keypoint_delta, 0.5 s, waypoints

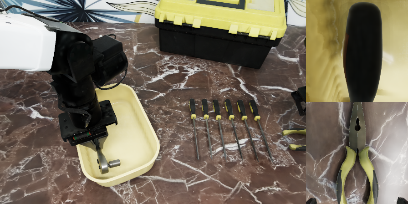R 351 420 263, 25 97 2, 10 -1 -99, 81. L -128 430 229, 3 99 -13, 92 3 39, 10. Camera 481, -1 78 63, 100 1 0

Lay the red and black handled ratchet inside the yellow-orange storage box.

R497537500502501503500500494 L502519505495500500514501508
